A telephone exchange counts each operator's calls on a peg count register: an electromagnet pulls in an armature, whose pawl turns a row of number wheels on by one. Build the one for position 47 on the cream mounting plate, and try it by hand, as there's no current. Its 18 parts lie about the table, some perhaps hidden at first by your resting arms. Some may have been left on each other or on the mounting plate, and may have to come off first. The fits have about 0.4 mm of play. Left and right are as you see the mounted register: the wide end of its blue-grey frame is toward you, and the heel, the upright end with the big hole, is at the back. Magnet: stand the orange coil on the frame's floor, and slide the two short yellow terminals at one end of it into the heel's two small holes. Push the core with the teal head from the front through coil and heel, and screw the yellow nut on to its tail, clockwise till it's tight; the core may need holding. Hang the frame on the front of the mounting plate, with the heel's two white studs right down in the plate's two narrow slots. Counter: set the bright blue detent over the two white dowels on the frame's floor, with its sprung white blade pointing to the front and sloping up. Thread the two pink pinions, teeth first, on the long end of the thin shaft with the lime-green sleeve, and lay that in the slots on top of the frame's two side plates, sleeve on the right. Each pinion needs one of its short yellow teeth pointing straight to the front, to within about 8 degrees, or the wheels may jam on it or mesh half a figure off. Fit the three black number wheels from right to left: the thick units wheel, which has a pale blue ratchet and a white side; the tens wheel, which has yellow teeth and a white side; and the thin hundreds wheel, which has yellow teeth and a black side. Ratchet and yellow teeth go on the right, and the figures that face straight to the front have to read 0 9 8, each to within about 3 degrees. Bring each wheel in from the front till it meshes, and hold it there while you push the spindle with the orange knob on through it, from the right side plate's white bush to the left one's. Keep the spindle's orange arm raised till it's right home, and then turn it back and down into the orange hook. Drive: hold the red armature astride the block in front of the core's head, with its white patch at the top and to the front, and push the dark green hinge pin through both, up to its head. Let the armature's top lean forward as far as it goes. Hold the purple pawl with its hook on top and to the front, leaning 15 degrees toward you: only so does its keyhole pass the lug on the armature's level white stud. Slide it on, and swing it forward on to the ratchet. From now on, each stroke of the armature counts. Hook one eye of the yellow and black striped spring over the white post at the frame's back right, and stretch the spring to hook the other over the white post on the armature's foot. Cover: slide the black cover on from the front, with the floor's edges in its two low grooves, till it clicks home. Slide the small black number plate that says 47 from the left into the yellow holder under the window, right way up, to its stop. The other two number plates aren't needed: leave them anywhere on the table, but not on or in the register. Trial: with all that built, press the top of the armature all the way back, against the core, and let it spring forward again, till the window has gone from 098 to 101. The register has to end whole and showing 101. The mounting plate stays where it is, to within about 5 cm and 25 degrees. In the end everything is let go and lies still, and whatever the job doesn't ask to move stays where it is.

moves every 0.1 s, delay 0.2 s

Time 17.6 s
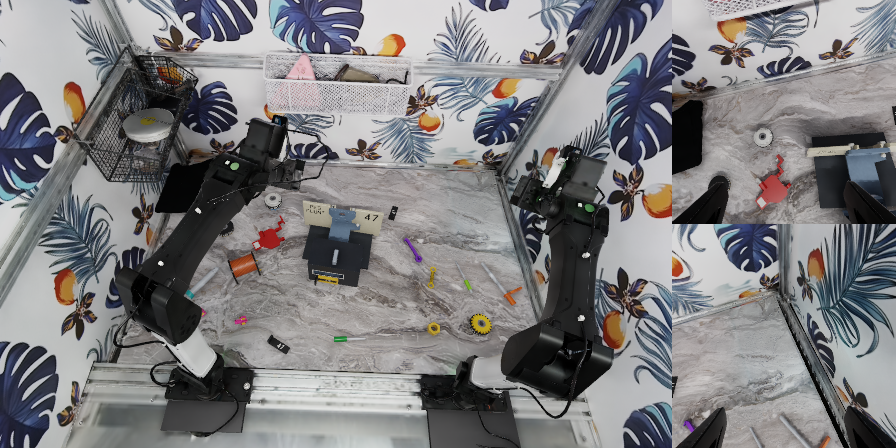C555 R620656379527567569592502462080 L470656397510568572597508479080

R472494474492492500500 L476503463490495498500
R474494476493492500500 L479504466490496498500
R474495477493492500500 L478506467490496498500
R481493482495494499500 L484503474493497498500
R484492484496495499500 L486501477494497498500
